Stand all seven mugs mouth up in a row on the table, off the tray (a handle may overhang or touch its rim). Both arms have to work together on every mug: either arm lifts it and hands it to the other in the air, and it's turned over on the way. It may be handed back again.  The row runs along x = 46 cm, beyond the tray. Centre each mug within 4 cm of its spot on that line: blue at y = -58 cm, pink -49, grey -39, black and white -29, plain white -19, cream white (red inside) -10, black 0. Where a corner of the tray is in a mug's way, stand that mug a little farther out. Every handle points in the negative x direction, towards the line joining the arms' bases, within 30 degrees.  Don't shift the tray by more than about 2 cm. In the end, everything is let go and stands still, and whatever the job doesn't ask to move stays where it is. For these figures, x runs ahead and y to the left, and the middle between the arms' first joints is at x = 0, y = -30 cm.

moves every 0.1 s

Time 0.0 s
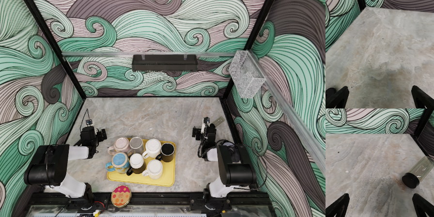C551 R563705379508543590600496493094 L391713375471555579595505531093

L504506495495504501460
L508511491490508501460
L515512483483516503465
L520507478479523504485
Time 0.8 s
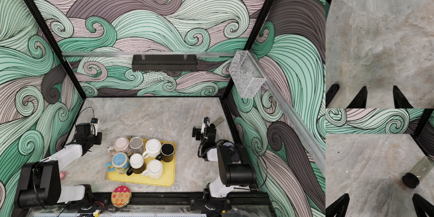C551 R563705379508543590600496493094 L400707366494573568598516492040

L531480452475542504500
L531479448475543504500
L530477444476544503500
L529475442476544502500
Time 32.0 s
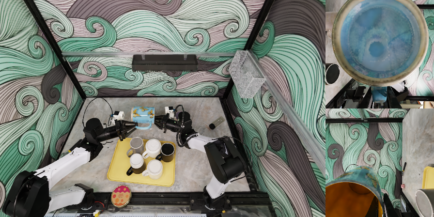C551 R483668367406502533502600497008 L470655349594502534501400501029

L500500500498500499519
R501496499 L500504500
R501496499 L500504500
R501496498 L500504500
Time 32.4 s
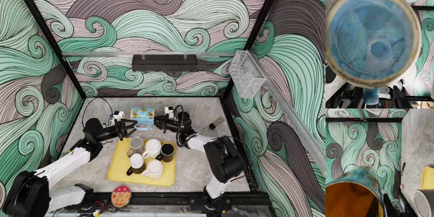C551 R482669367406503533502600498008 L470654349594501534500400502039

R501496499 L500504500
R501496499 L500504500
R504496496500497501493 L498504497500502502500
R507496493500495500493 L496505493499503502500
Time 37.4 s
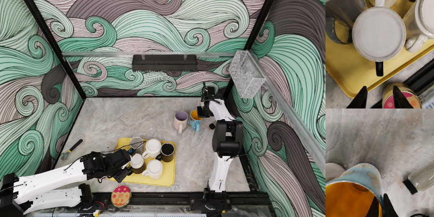C551 R564700397500595532600500501007 L452704310520595526576501435040

R500513497 L515533513500501497500
R500513495 L511528510499501498500
R500510496 L509523506499500499500
R500507497 L509512504
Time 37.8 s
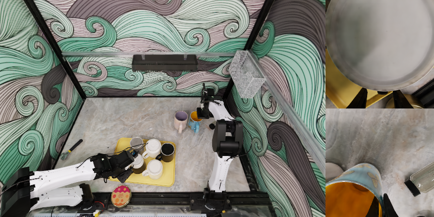C551 R564702397500595532600500501007 L453714312517596524576503436040

R500507497 L509505503500501497500
R500507496 L508500503500500497500
R500507496 L507499502
R500507496 L505500501
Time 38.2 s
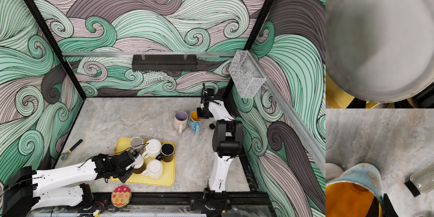C551 R564702397500595532600500501007 L454715312518595525576502435040

R500507496 L505500501
R500507496 L505499501
R500507497 L504499501
R500507497 L503498501
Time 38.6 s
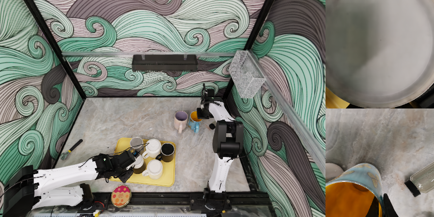C551 R564702397500594534600500501007 L454715312519595524576501435040

R500507497 L502498501
R500507497 L501498501
R500507497 L501498501
R500507497497500500494 L501498501
R500507497497500500494 L501498501
R500507497497500500494 L501498501
R500507497 L501498500
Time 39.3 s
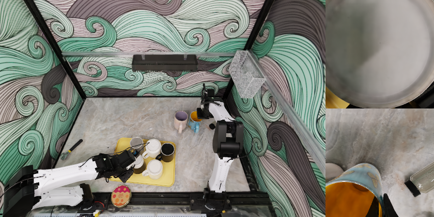C551 R564702397500594534600500501007 L455715312519595524576501435040

R500507497
R500507498
R500506498
R500506498
R500506498497500500540 L500500500500500500460
R500506498497500500540 L500500500500500500460
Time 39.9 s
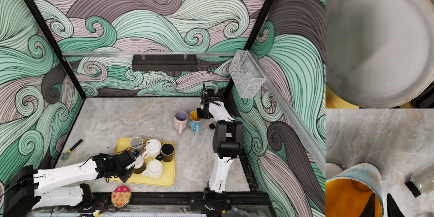C551 R564704397499594533600500501031 L455714312519595524576501435015

R501505497497500499530 L500500500500500500483
R501497498 L500500499500501500487
R501492498 L500500500500501500487
R501492498 L500500500500501500487
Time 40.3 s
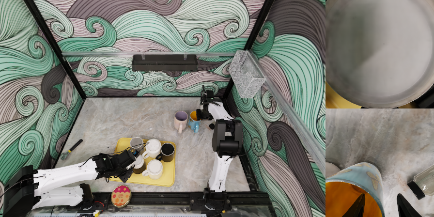C551 R564706396499595531600501501047 L455714312519595524576501435014

R501493499
R500493499
R500494500
R500494500
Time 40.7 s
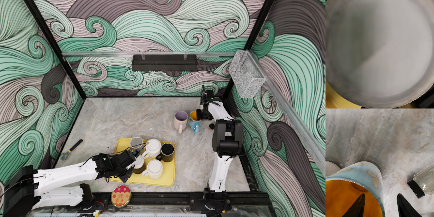C551 R564705396499595530600501501047 L455714312519595524576501435014

R500492497500500500500
R500490493498500500500
R500482494 L494498496499500502490
R500475496 L488496493498500504490
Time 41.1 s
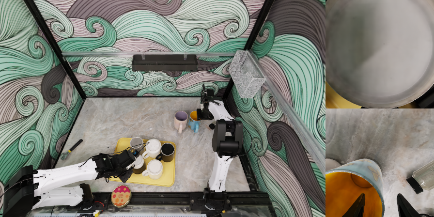C551 R564703395499596528600501501047 L454714312519595523576501435014

R499470497 L486488492498500504490
R499468498 L487480493499500503490
R490462501505502507500 L489473495
R481457504508504514500 L492468497
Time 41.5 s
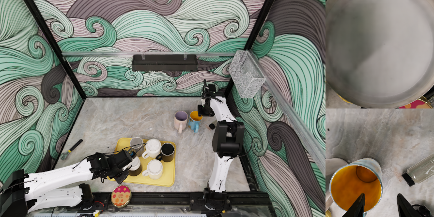C551 R563693395498596529600502500047 L450710309515597520575502434014

R466452502513506525500 L494467495499499497490
R453447501517508534500 L493468491497499497490
R443453496518507540500 L501459484492496488490
R437462495517506543500 L509449479489495478490
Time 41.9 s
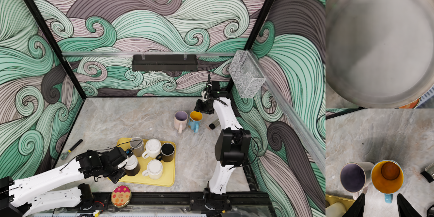C551 R552679392476587543595530494047 L448699305521596517576495435014

R434473496514503544500 L523435485489490464490
R434477499514502545500 L535426492489487453490
R436477499513500544500 L544427507490484448490
R438474498513499544500 L552429521491484446490
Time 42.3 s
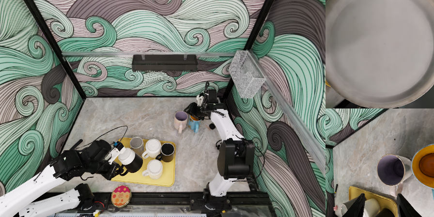C551 R534677386447568551576565491047 L454681304554583515576459450014

R440469498513498543500 L556435538493484447490
R443468496513497541500 L557438549496485448490
R447466493512496540500 L552447556495487451490
R451463490511495538500 L547450559495488453490
